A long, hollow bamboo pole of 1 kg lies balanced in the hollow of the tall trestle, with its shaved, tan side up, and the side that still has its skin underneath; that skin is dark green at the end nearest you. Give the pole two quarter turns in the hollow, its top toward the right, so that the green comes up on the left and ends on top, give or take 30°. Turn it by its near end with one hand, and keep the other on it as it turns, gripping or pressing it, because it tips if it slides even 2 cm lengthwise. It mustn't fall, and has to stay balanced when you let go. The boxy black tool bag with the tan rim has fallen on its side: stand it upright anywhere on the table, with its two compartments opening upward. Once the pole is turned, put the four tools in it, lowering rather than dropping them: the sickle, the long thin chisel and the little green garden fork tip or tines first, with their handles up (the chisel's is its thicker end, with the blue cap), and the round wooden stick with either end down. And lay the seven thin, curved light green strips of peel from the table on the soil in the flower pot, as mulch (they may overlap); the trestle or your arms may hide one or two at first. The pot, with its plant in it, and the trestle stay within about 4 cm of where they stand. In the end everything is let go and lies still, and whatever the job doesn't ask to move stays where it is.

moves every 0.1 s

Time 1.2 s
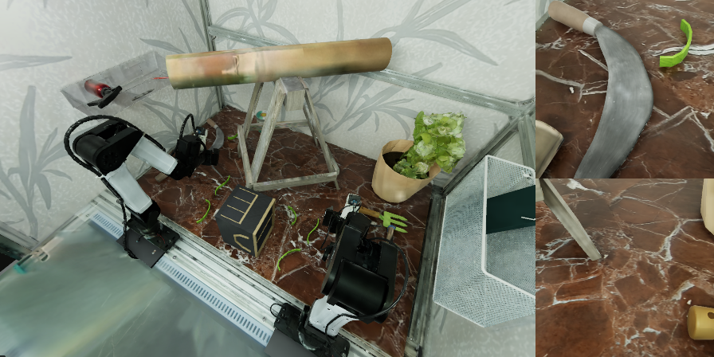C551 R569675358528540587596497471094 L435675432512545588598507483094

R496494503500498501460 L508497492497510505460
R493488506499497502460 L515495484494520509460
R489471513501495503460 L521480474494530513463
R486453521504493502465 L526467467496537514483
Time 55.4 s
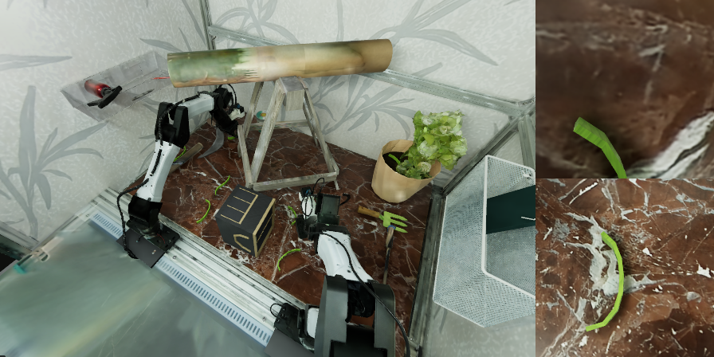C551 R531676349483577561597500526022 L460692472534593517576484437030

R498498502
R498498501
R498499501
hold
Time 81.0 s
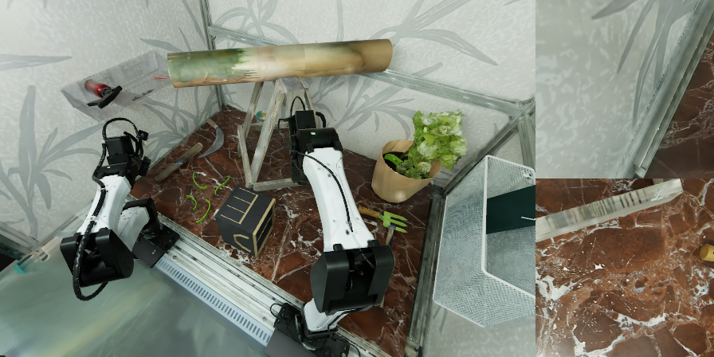C551 R535631358529588538596475485018 L377658400463557573585552503022

R416497494507493515500 L488497500504493502500
R415498502507490514500 L493498501504495502500
R416498508507489513500 L494498501503496501500
R415503514506489513500 L494499501503496501500
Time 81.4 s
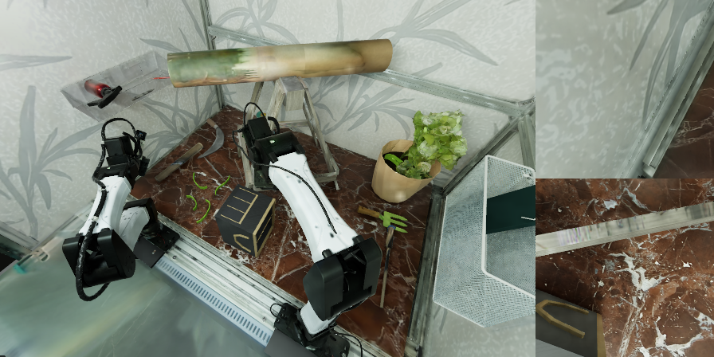C551 R505633356512589544599487498018 L375658400459555573584553507022

R413505517505489512500 L494499501503497501500
R417509515503491512500 L496500502502498501500
R422511512502493511500 L497499501
R434513509501496509500 L498498501
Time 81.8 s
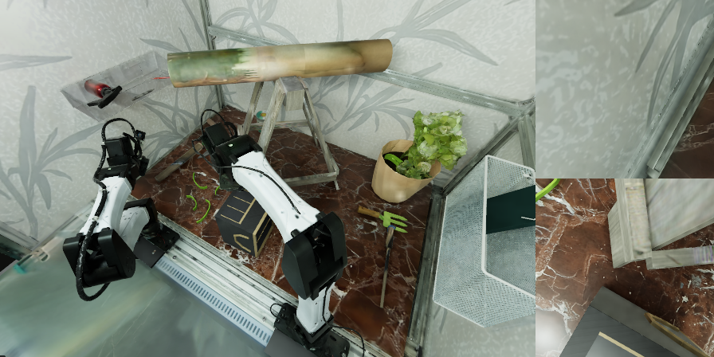C551 R480639359501589545599494509018 L374658400457553573584554510022

R443514507500497508500
R450515505499499507500
R454517505499500507500
R454521503498501507500
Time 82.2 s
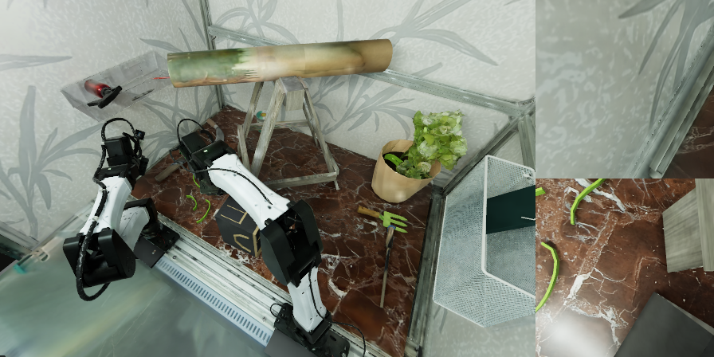C551 R465647360498591542599497511018 L374657401457553573584554510022

R454525502497502506500
R455529503497502506500
R457532503496503505500
R463534503497503504500
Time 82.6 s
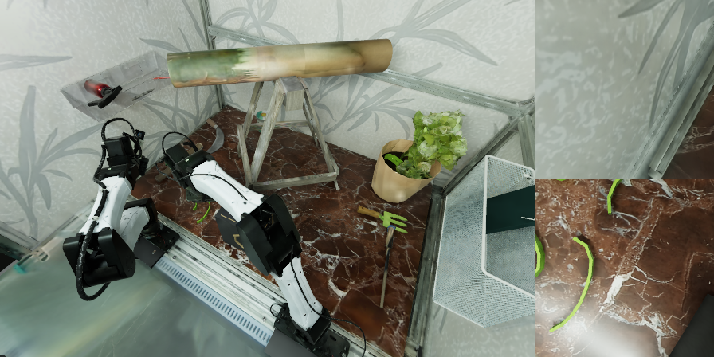C551 R453659360498593538600498509018 L374657401457553573584554510022

R467533504497503504500
R476531504498501503500
R482529505498500502500
R487516504
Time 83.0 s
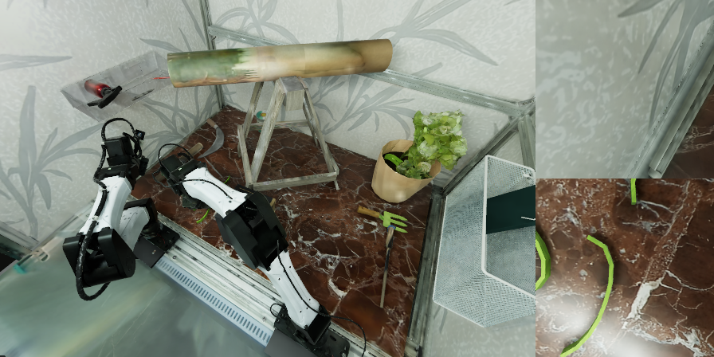C551 R448671361500594534600498507018 L374657401457553573584554510022

R490507502
R492500501500499503500
R492497500501499503500
R493497499
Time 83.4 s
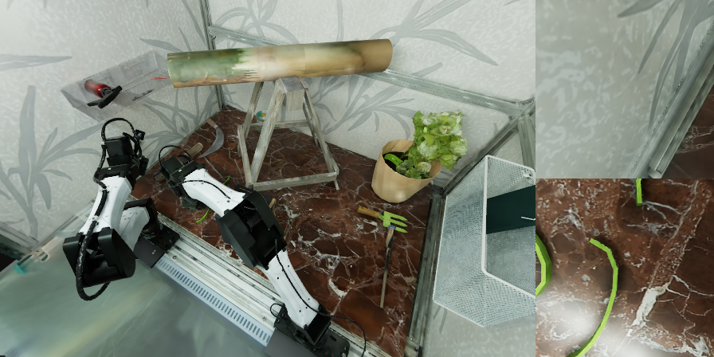C551 R447672361500594534600498507018 L374657401457553573584554510022

R494498499
R495498499
R496498498
R498498499
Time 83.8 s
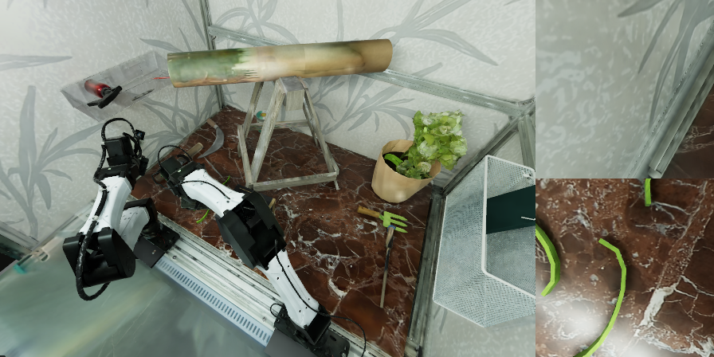C551 R446672361498594534600500507018 L374657401457553573584554510022

R499498499
hold
hold
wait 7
R498506506501499501512
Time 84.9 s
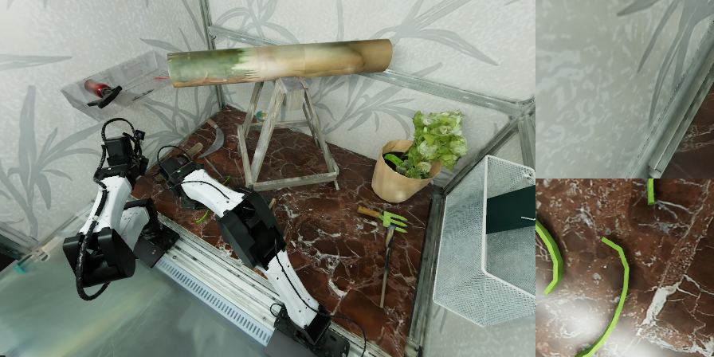C551 R445672361498594534600500507018 L374658400457553573584554510022

R495513513502497502512
R495525517502497502506
R497536519501496501500
R500545518499497499500
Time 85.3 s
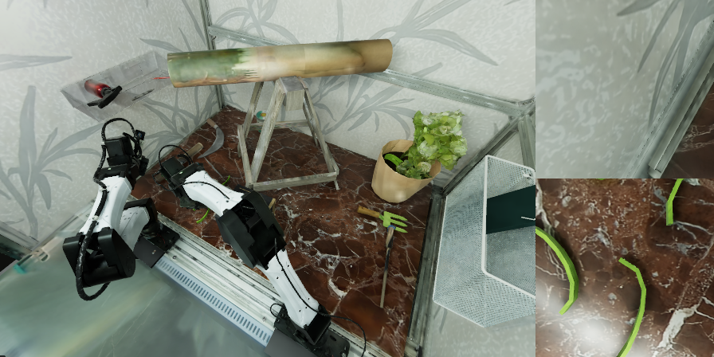C551 R443675364493592538599504509029 L374658400457553573584554510022

R503549517498498497500
R503544513497499497500
R503538509498499497500
R503531506498499497500
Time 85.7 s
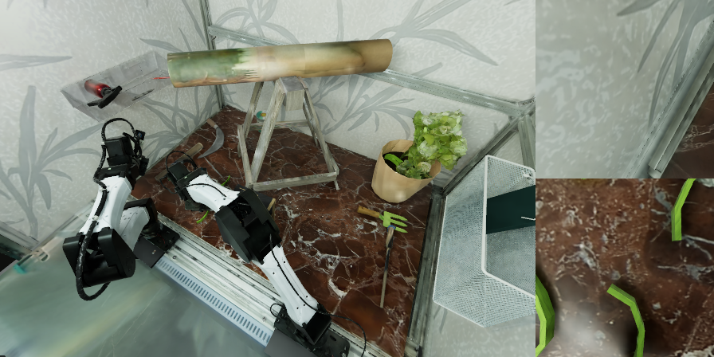C551 R443684367494593536600503509029 L374658400457553573584554510022

R505528504497499497500
R506524503497499497500
R506521502497499497500
R506518502498499497500
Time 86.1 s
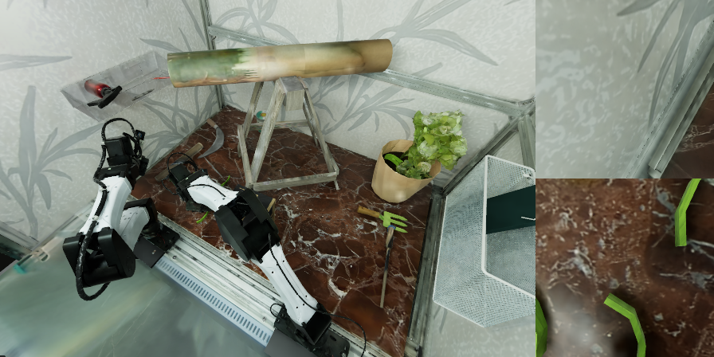C551 R443687368494593536600503509029 L374658400457553573584554510022

R505517501498498497500
R505517501497498497500
R506517500497499497500
R505515500497499497500
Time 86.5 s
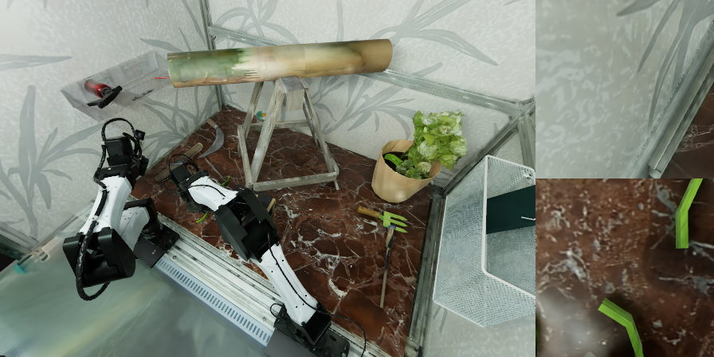C551 R444690369495594535600501510029 L374658400457553573584554510022

R503509500
R501503499
hold
R500498500
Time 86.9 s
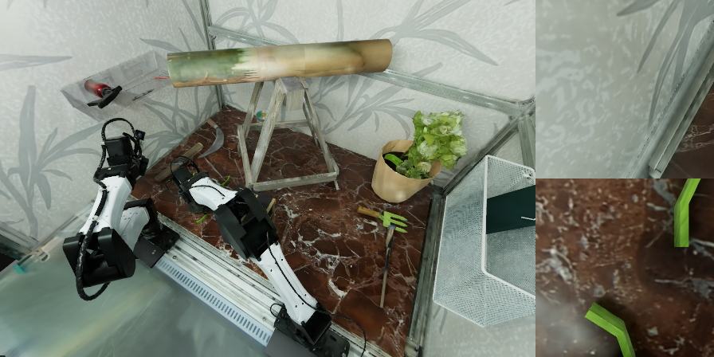C551 R445692369496594534599500510029 L374658400457553573584554510022

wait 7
R499498500
R499498500501500501476
R499498501501500501476
R499498501501500501489
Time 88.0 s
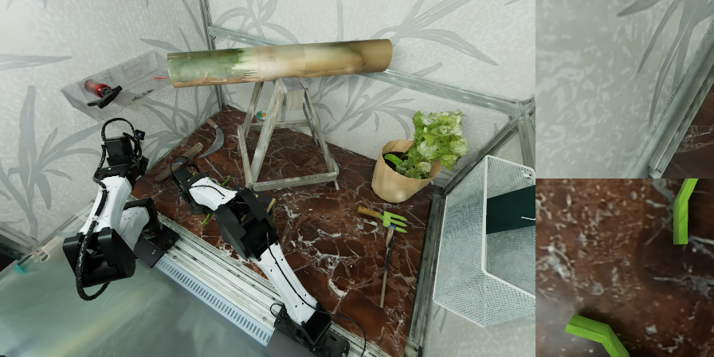C551 R445692368497594533599500510003 L374657400457553573584554510022

R499498501
R499498501
R499498501
hold
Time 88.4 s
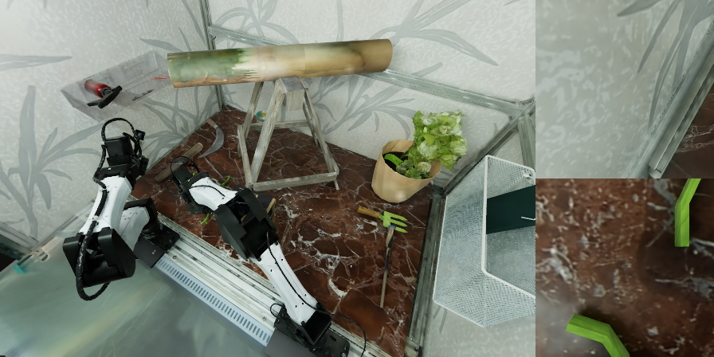C551 R445692369496594534599500510003 L374657400457553573584554510022

hold
hold
hold
hold
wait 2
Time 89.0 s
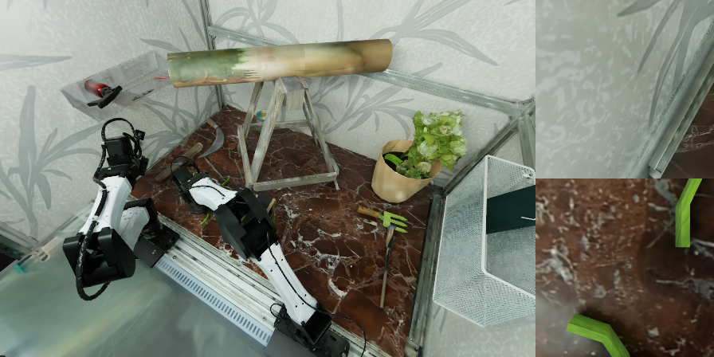C551 R445692369496594534599500510003 L374657400457553573584554510022

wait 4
R503488498499500498500
R506476496499499497500
R510458498501498497500
R511441501505497498500
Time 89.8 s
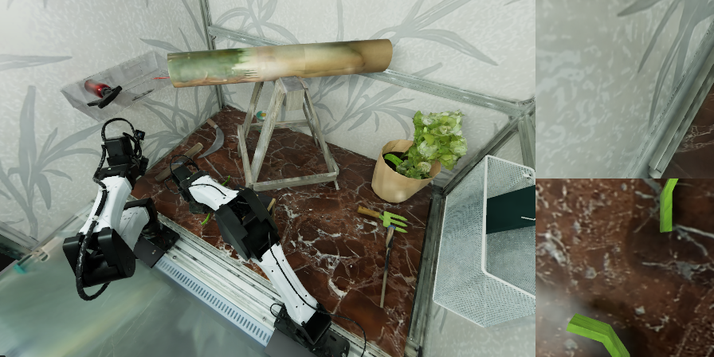C551 R446687367497595533599499511003 L374657400457553573584554510022

R512434505508496499500
R514435507509496499500
R517446506509497498500
R520455505508497497500
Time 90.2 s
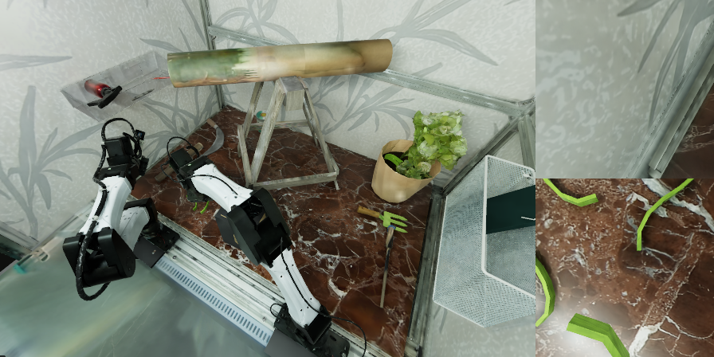C551 R449668369493591540599501515003 L374657400457553573584554510022

R523458503508497496500
R527460501507497495500
R531459500508497494500
R533457499509497494500
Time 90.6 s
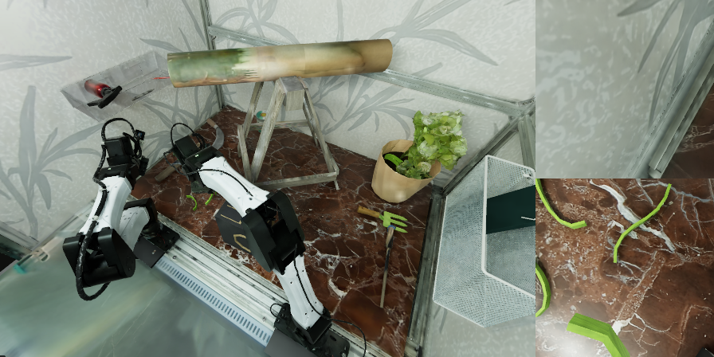C551 R454655369491588546598500518003 L374657400457553573584554510022

R536457498509498494500
R537458499509498495500
R538461499509499495500
R538466499508499495500
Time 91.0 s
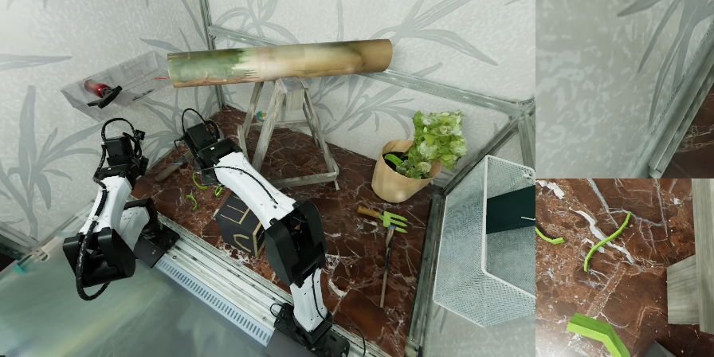C551 R466639368491583555598498520003 L374657400457553573584554510022

R541466498508499494500
R545464497509499494500
R556459496510500494500
R564456495511501495500
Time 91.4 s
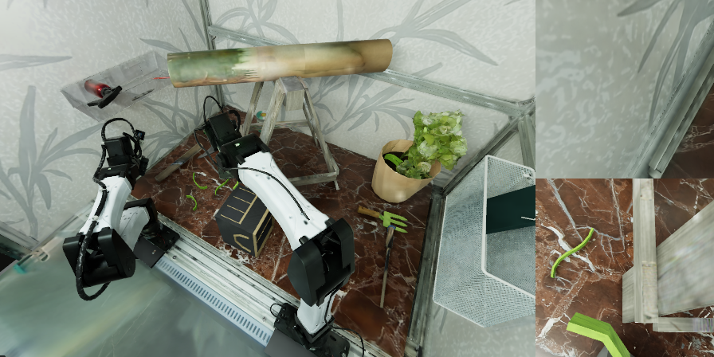C551 R482627367493577563598494519003 L374657400457553573584554510022

R569455495511503495500
R570459495511503496500
R568465496509503495500
R568470497508503495500
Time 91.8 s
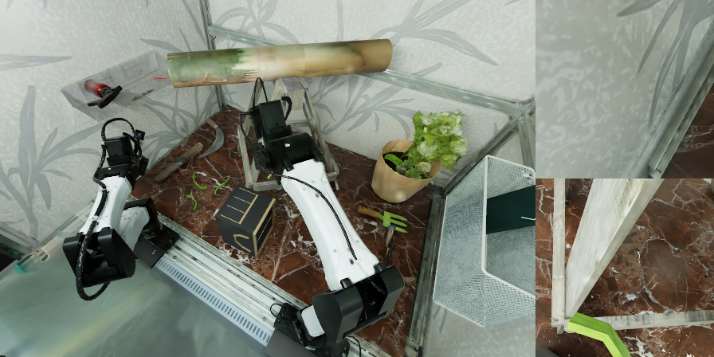C551 R508611365500568573599490509003 L374657400457553573584554510022

R568473502508502492500
R569476505507501490500
R570480513506499486500
R570483521505498484500
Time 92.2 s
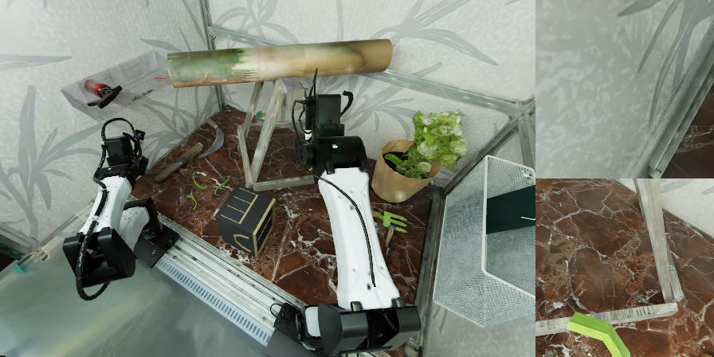C551 R535605364513564576598480500003 L374657400457553573584554510022

R570488531503496480500
R570492539501494478500
R570503546497492477500
R570512547495491477500
